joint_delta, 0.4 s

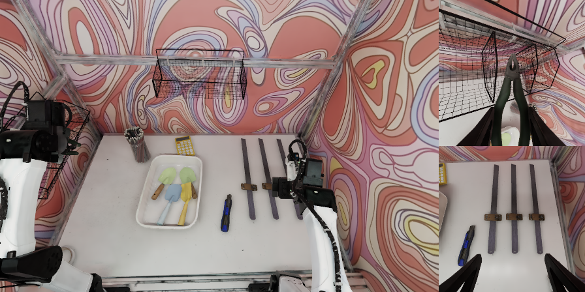R joints -11 67 66 -51 -6 -8, 309 -344 235, 61 -1 -79, -1 -100 0, 89. L joints 2 93 121 -76 -35 -76, 363 410 400, 52 58 -62, 83 -17 53, 50. Camera -77 -74 910, 64 -4 -76, -3 -100 3

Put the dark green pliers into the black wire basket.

R500500500500500500501 L465495477437390426461
